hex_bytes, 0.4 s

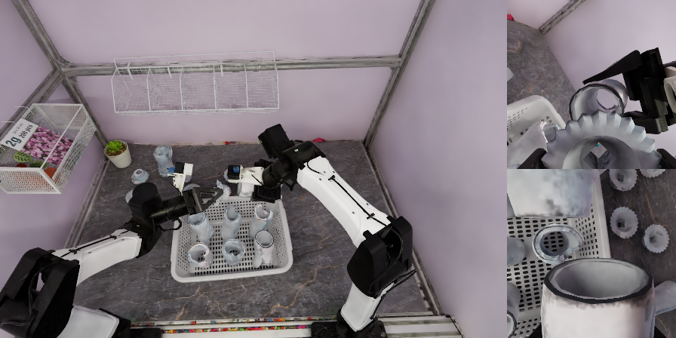R -1 642 460, -46 86 25, 5 -25 97, 57. L -109 630 434, 92 2 39, 24 -83 -51, 70. Camera 876, -1 77 64, 100 1 0

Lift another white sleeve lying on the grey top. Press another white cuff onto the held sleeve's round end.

8087FA7FA8058077FCD3C8958078B37EC8247FCACC
